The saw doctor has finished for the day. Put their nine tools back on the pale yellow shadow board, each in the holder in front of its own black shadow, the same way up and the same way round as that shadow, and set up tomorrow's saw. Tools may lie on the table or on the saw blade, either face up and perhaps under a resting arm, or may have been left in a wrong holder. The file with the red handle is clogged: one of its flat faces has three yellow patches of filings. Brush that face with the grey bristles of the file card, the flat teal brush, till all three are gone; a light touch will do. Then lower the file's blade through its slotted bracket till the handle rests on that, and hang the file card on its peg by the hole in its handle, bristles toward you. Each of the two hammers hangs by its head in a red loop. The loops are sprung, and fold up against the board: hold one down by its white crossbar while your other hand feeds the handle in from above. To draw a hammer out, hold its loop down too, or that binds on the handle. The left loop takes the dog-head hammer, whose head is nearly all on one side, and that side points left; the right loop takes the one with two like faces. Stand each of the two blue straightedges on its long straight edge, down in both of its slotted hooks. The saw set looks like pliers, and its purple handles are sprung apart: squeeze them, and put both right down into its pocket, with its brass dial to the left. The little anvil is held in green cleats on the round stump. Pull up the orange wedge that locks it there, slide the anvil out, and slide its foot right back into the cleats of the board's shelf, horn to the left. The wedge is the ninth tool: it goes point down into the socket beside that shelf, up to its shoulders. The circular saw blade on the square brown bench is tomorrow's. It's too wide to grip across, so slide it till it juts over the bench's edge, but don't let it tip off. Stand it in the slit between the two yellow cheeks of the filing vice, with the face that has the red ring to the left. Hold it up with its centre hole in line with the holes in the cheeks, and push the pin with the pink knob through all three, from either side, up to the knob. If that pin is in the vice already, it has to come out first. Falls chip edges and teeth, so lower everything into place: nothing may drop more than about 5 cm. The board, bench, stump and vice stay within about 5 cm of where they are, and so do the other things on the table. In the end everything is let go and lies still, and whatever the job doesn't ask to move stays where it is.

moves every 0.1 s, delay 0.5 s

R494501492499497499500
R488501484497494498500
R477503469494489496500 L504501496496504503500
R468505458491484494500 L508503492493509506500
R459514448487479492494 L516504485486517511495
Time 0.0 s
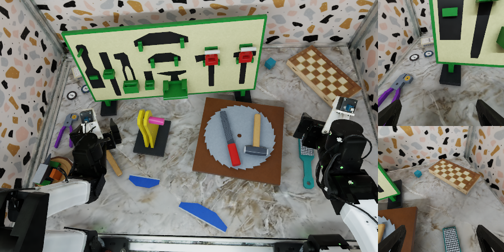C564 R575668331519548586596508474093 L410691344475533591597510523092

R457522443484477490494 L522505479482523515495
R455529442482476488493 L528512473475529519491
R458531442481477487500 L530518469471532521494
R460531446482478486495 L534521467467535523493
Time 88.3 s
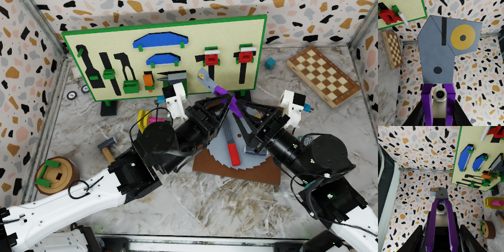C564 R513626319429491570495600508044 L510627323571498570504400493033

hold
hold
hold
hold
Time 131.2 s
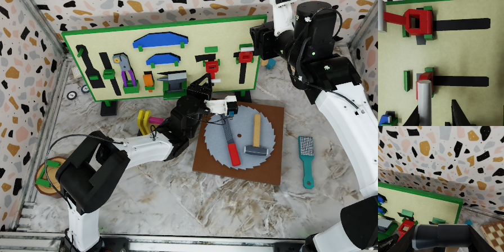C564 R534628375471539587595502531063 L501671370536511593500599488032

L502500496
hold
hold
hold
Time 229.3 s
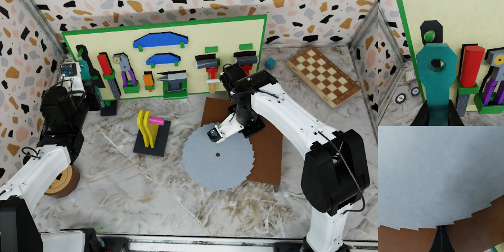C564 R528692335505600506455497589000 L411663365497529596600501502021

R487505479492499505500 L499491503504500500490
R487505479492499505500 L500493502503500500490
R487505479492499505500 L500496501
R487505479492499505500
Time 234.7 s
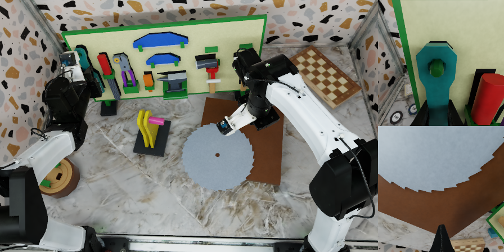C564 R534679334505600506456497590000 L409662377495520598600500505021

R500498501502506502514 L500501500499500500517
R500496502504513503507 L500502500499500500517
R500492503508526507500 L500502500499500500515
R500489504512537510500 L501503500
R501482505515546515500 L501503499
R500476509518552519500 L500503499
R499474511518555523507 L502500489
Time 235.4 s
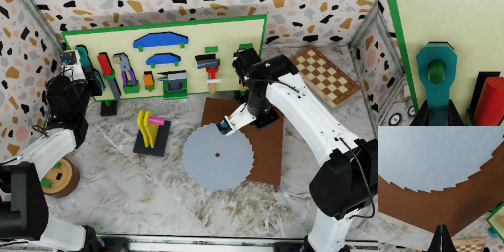C564 R533679334504600506457496590006 L409662378495520598600500505029

R498476513517556525507 L503497478
R498477514515556528508 L509494465499501497500
R497477515515556531500 L516488455500501494500
R497476515514555534506 L533485449500502484500
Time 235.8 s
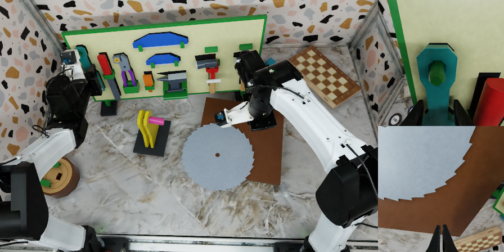C564 R533677335500599516495484599005 L409662378495520598600500505037

R497474515514554536500 L548490446498502476500
R496472516514553539507 L559498444496503469500
R496471517513552541505 L558506444494502466500
R496471517512550543507 L553514444492501465505
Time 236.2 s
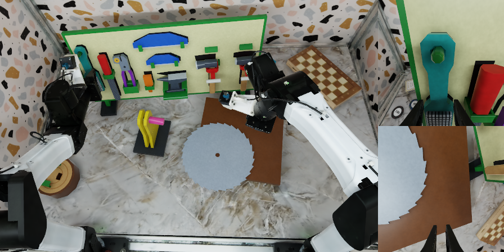C564 R533674336494595530543475587014 L409662372495522597600500505037

R496469518512548545505 L551518444491500465505
R496469517511546547507 L549523444491499465506
R496468517511544549505 L547525445491498465500
R496466517511542551507 L545529446491496465500
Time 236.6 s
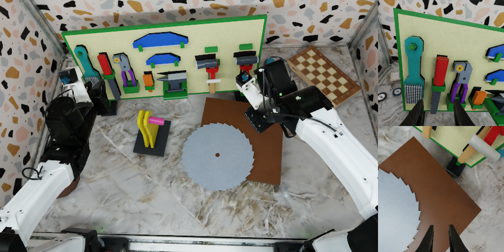C564 R533670337488588545585486550022 L424654356505520598598479499037

R496465517511540552505 L542530446491495466500
R496463517510539555506 L539532446492494467500
R497461517510537557500 L535532447493493467500
R498460516510535560500 L532532451495491467500
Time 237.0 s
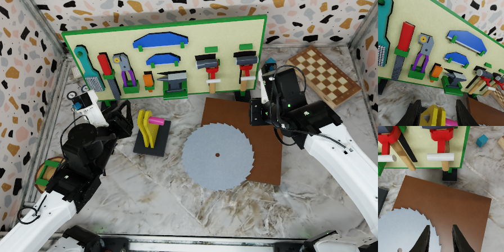C564 R533667340482579559598518506031 L444655337519522596586449495044

R499459515510533562500 L531530455496490466500
R499459514509529561500 L529527460497490466505
R499458513509525559500 L528524463498490465505
R499460511509520550500 L524521470499491465500
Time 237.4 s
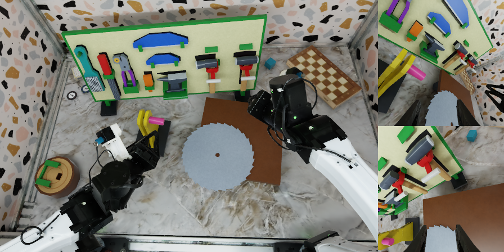C564 R532663343477566572576558471039 L464664317533525591566425497044

R500463509509516542500 L522519475499492466500
R500467506509510529500 L517517481499493468500
R501472503509506518500 L516515483499494470500
R502476501508504511500 L513510488499495474500
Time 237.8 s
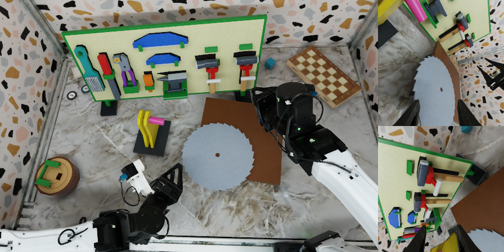C564 R531658347473549583525586456040 L479677300539524589548412503048

R503479500508503507500 L512506491499496477500
R503481499508502505500 L509499494499497480500
R503481499507502504500 L505498495499498484500
R503483500506501503500 L500496496499498489500
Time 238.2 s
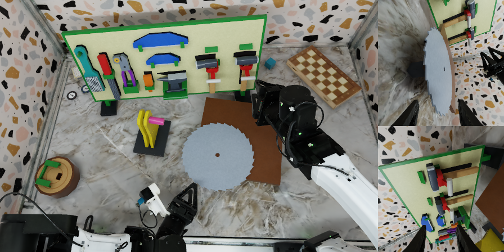C564 R531654349471538588487590457040 L488689290541518590529404506049

R502488501505501502500 L498497497499499493500
R501495501 L496498497500499497500
L496500498
L496501498
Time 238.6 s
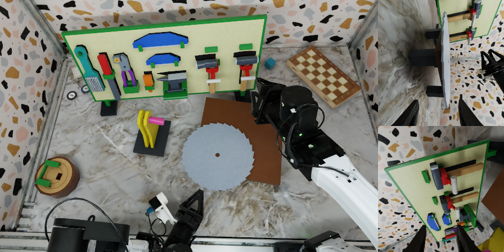C564 R531651349471533590481590461040 L494693288541512590510401508049

L496501497
L496502498
L496502499
L496502500
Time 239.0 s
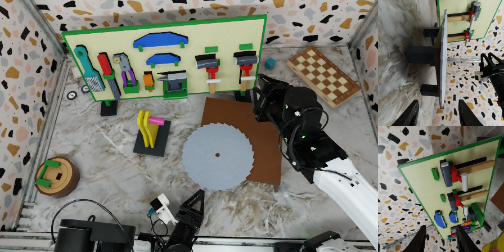C564 R531648350471528591479591465040 L494692288541510591505401509049

L497502500
L498501500
hold
hold
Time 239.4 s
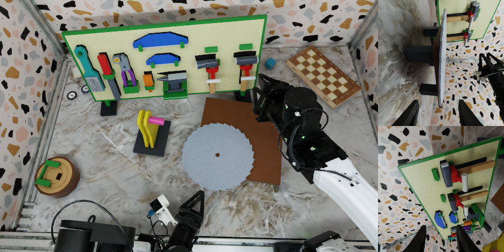C564 R531648350471528592479591465040 L494692287541509591504400509049

hold
hold
L503500507
L506500514
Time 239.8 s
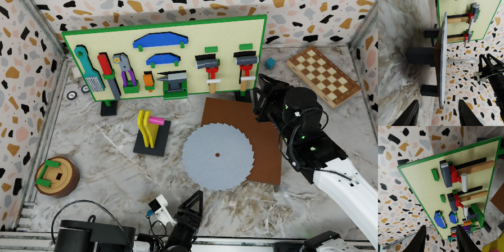C564 R531648350471528592479591465040 L493692287541510591504400509049

L510500520
L513500524
L516498522
L516497519500503499500
L515497517501503499487
L514497517501503500487
L511498512501503500492
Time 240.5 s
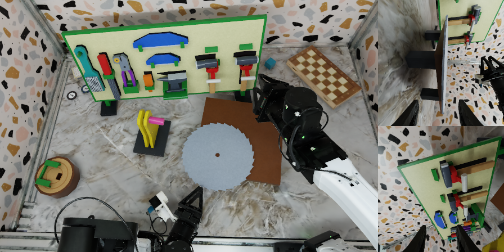C564 R531648350471528592479591465040 L493693291539510591505401509049

L509497507
L507497503
L506498503
L506498503
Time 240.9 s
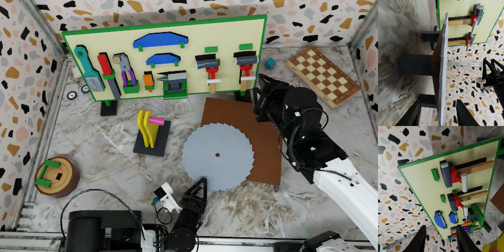C564 R531648350471528592479591465040 L496693297539510592504401509040

L504498503
L503498502
hold
hold
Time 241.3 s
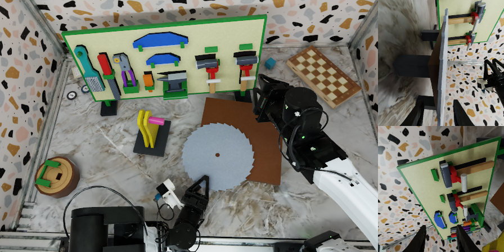C564 R531648350471528591479591465040 L498693298540510591504401509036

hold
hold
hold
L499500500500500500464
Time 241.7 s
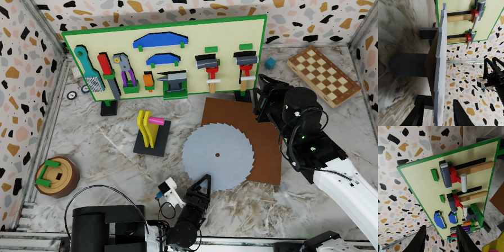C564 R531648349471529591479591465040 L499693299541510591504400509036

L499500500500500500464
L499501500500500500485
L497508500498500504500
L497508500498500503500
L497508500498500504500
